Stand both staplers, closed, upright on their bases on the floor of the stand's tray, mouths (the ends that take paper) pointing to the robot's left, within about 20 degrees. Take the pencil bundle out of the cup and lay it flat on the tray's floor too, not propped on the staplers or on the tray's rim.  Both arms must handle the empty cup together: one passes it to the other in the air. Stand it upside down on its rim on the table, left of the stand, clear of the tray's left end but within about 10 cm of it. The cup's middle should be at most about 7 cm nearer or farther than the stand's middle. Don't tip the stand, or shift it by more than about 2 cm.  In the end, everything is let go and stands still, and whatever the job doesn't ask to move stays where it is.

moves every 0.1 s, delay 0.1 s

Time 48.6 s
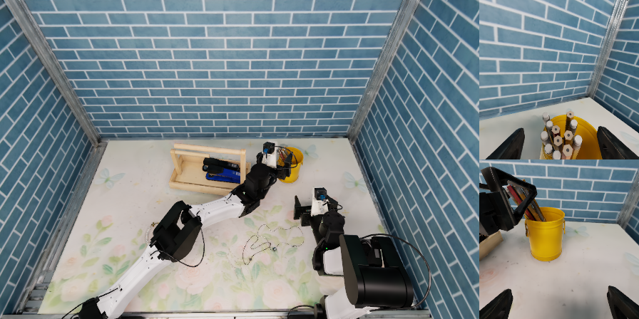C550 R556697374494519598600493507093 L536683414549494587585482451071

L504506504
L503507502
L502508500498501502500
L503507500
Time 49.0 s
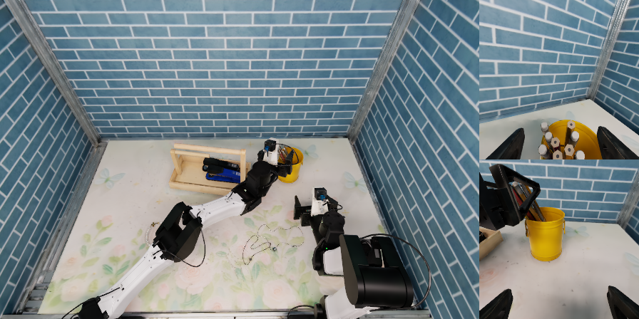C550 R556697374494519598600493507093 L537682415549494587585482451071

L503506499
L503506499
L502505499
L502504499
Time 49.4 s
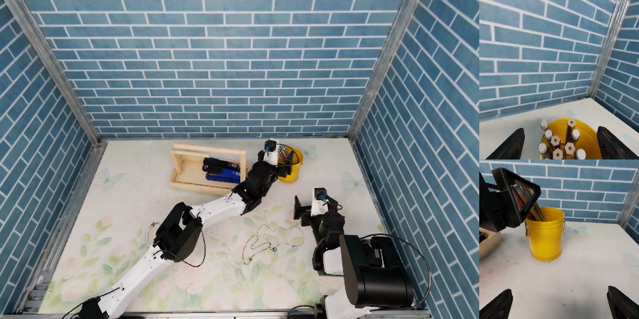C550 R556697374494519598600493507093 L537683415549496587585482451071

L501502499
hold
hold
hold
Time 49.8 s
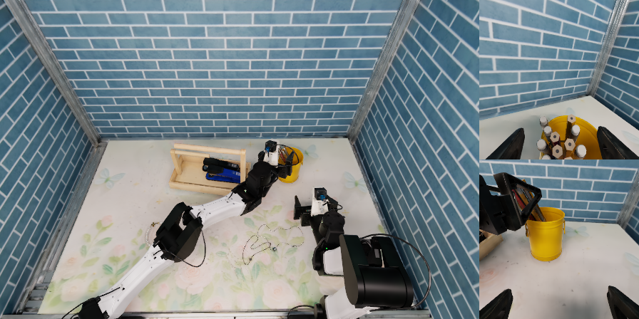C550 R556697374494519598600493507093 L538684415550497587585483451071

L500499500500500500460
L501499500500500500460
L500499500500500500460
L500499500500500500466
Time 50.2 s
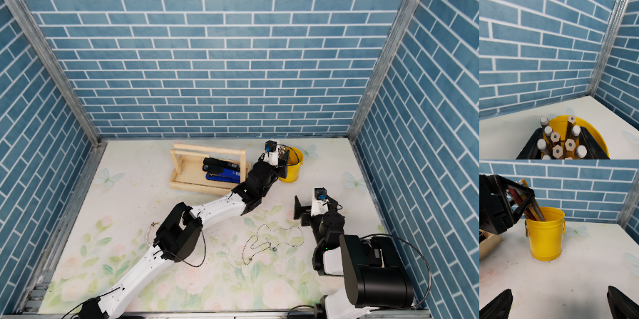C550 R556697374494519598600493507093 L538684415550497587585483450034

L500500500500499500468
L500500500500499500468
L500500500500500500468
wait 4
L499476496503499497490
L498451493505499494490
L496443490504499495490
L495435487503500496490
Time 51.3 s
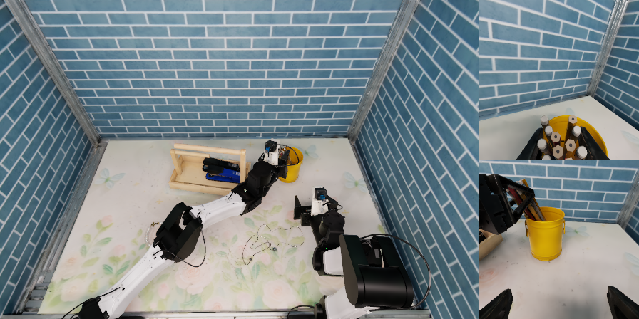C550 R556697374494519598600493507093 L538684415550497587585483450034

L493425484503500496490
L492418482504500495490
L491419482504500495490
L490426483503499496490
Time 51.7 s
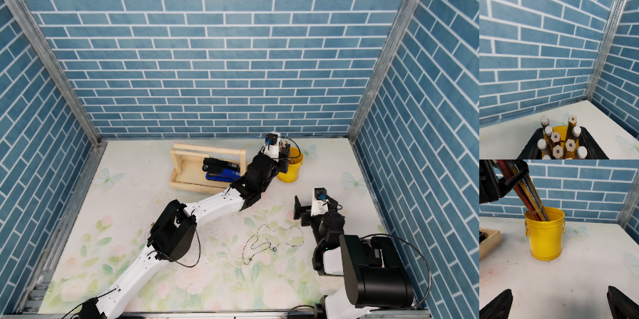C550 R556697374494519598600493507093 L537672413550497586585483450034

L489429484503499497490
L488429484503499497490
L491424481506502499490
L493415478511504501490
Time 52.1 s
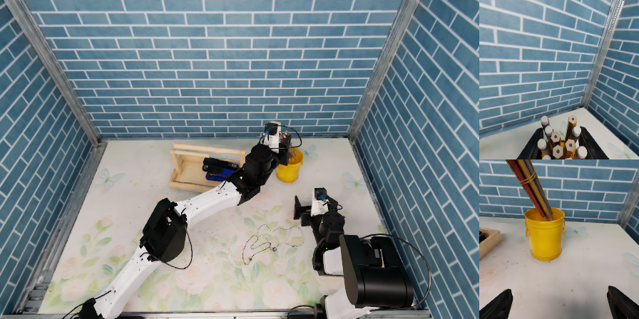C550 R556697374494519598600493507093 L535660410550497587585483450033

L492423490520504509490
L492434501528503517490
L471426510530497524490
L450418517530490528490
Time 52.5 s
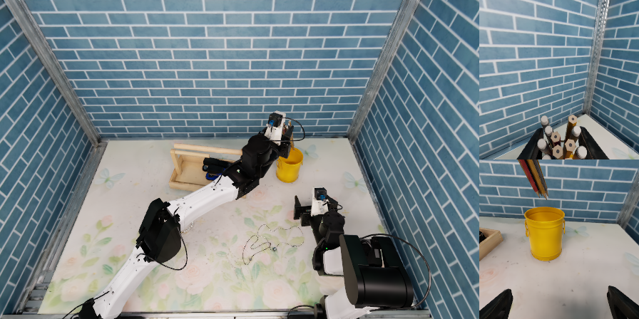C550 R556697374494519598600493507093 L535646409553490584585500447033

L428434527520482531490
L413439529511477531490
L405445519503474528490
L402454511496472526490
